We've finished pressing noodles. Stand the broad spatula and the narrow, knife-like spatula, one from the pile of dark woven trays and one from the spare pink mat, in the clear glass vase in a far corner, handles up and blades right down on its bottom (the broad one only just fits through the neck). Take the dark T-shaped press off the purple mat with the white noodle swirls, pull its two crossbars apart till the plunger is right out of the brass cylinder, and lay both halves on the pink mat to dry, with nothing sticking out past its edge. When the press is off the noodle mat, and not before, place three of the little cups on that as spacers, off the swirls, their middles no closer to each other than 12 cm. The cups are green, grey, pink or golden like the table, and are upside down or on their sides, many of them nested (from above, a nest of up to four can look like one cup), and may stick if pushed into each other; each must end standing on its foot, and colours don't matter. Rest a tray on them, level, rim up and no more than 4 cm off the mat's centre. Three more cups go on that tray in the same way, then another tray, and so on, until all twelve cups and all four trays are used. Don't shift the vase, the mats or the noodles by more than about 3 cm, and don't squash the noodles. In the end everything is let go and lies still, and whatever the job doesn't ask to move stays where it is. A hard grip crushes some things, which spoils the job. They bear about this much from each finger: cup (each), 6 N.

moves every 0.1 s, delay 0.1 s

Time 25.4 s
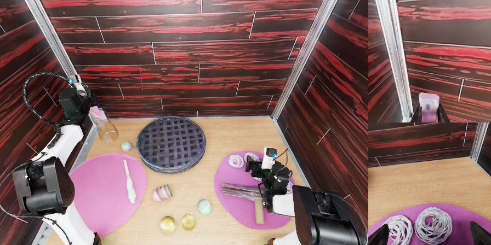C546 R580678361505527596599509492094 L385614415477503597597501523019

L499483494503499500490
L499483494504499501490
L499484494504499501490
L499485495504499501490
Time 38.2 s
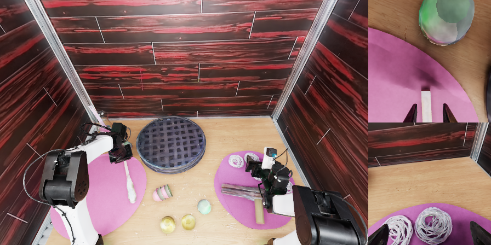C546 R580678361505527596599509492094 L417696373492596527594498534030

L498520496497500500500
L498519495496500500500
L498518494496500500500
L498518493495500500500
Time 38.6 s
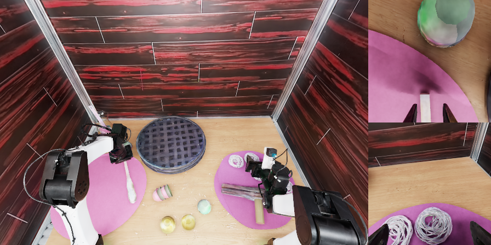C546 R580678361505527596599509492094 L417696373492596528594498534030

L498518493496500500500
L498516493496500500500
L498510495
L498503499
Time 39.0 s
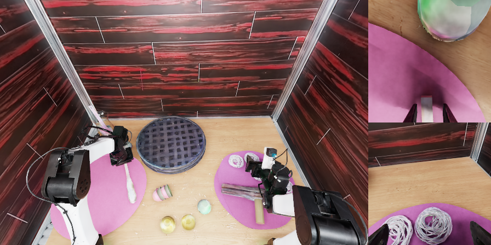C546 R580678361505527596599509492094 L417700372492597525594499534030

L498503499
L499503499
L499503499
L499503498
L500503498
L500503498
L500503498
L500502498
L500501498499500500470
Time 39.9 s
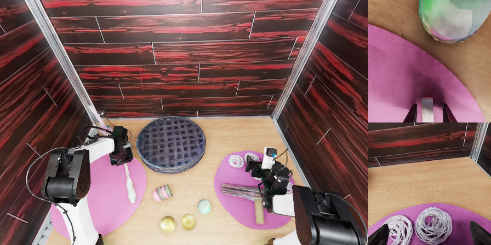C546 R580678361505527596599509492094 L417700372492596525594499535030

L500500498499500500470
L502500497498500499488
L502499498498500499489
L502499497498500499489
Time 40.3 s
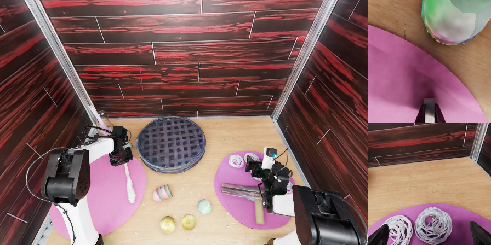C546 R580678361505527596599509492094 L416700372491596525594499535011

L502499497498500499489
L502497496
L502495495
L502486495
L502478495497501500490
L500454500503502500490
L499432509511503501490
L495405520526505502490
L492383527538507504490
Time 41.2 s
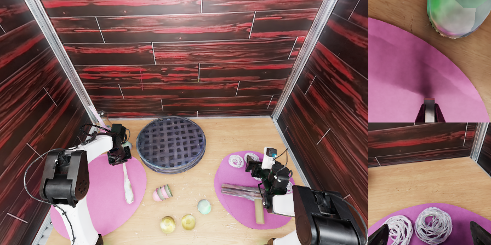C546 R580678361505527596599509492094 L415691371491596526594500533011

L488373530547507506490
L486376529550507508490
L485383527550506511490
L485383527550506513490
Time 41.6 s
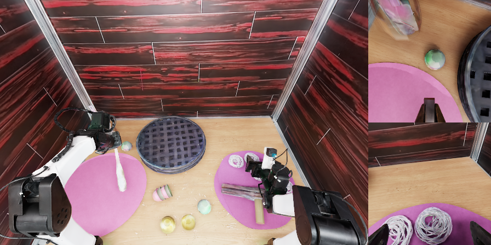C546 R580678361505527596599509492094 L411662377490580560596492527011

L485377527552504515490
L485369525555503516490
L485363522556501517490
L485359517557500518490
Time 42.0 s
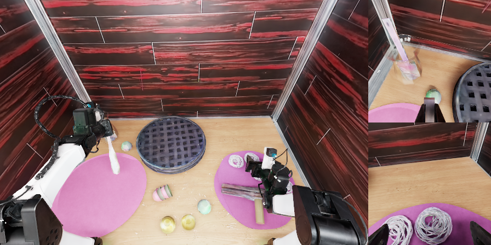C546 R580678361505527596599509492094 L405635386486544589598493519011

L486360514556499518490
L486361510556498518490
L485378512549498515490
L483394516542499512490
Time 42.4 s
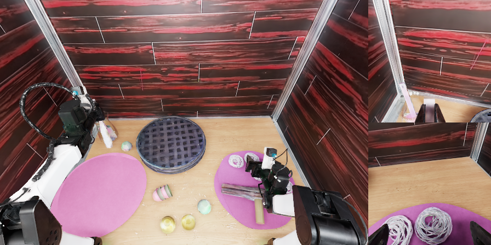C546 R580678361505527596599509492094 L400609394481503598598499519011

L479419518531500509490
L477436519524501507490
L478449518519502505490
L480455518517503504490
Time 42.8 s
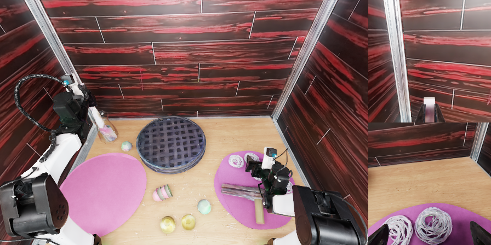C546 R580678361505527596599509492094 L388602405477487596597501523011

L487461512516504504490
L492464506515504504490
L501470498515504504490
L506474494516504504490
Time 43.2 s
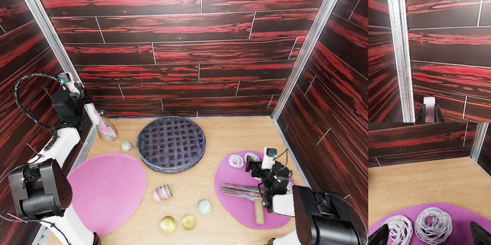C546 R580678361505527596599509492094 L382605412477486596597501524011

L510479491515503504490
L510488490514503503490
L509493492512503503490
L509493493511503502490
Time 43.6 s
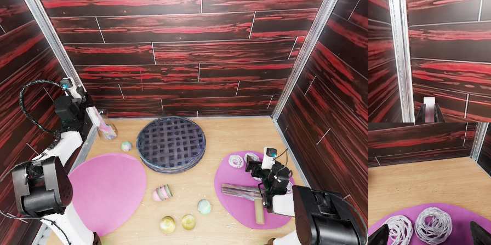C546 R580678361505527596599509492094 L381612412477484596597501523011

L509486493511503502490
L509479492511503503490
L509471492512503503490
L509468492512503503490
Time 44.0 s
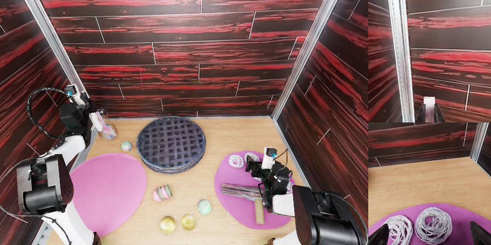C546 R580678361505527596599509492094 L381618412477484596597501523011

L509467493511503502490
L509468493511503502490
L509467493511503502490
L509467494511503502490
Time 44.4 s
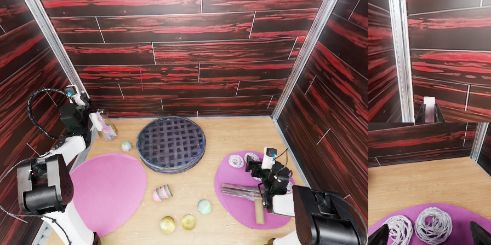C546 R580678361505527596599509492094 L381617412477483596597501523011

L508469494510503502490
L507473494508502502490
L506476495507502502490
L505480495505501501490
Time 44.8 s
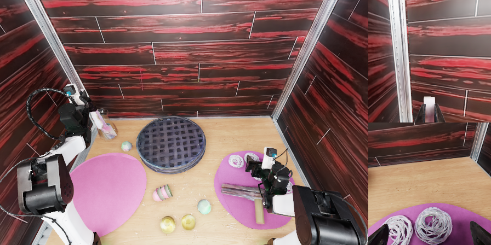C546 R580678361505527596599509492094 L382614411479478595598501521011

L503483496504500501490
L502486496
L501489497
L500494498
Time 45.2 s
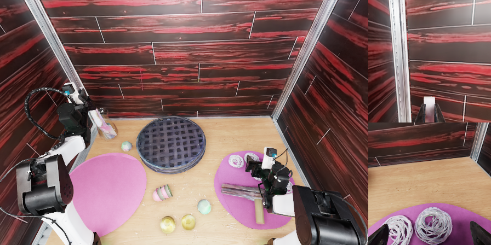C546 R580678361505527596599509492094 L383610410480474594598501521011

hold
L499504501
L499505502
L499505502
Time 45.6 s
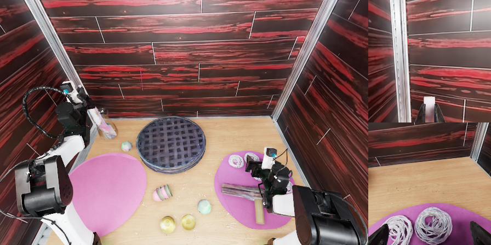C546 R580678361505527596599509492094 L383609410480473594598501521011

L500505502
L500505502
L500505502
L500504501
L500504501
L500504501
L499503501
L499505500
L499507500500500500490
